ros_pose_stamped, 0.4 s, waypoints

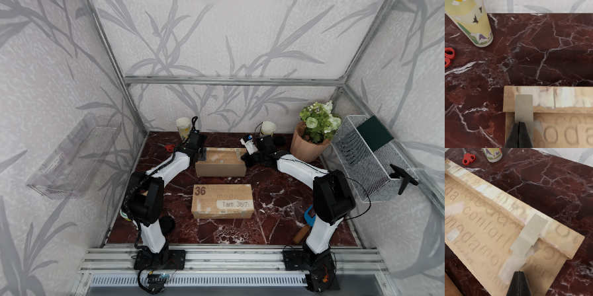R 430 -54 141, 50 54 -68, 60 -78 -18, 0. L 460 180 142, 68 0 -73, -1 -100 -1, 0. Camera -139 61 879, 65 -1 -76, 0 -100 1
right_pose: {position: {x: 0.4302, y: -0.0539, z: 0.1407}, orientation: {x: -0.878, y: -0.260, z: -0.347, w: 0.205}}
right_gripper: {position: 0.0000}
left_pose: {position: {x: 0.4599, y: 0.1798, z: 0.1418}, orientation: {x: -0.931, y: 0.004, z: -0.364, w: 0.003}}
left_gripper: {position: 0.0000}

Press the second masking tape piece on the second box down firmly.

right_pose: {position: {x: 0.4228, y: -0.0536, z: 0.1333}, orientation: {x: -0.877, y: -0.270, z: -0.337, w: 0.212}}
left_pose: {position: {x: 0.4487, y: 0.1783, z: 0.1240}, orientation: {x: -0.942, y: 0.011, z: -0.336, w: 0.006}}
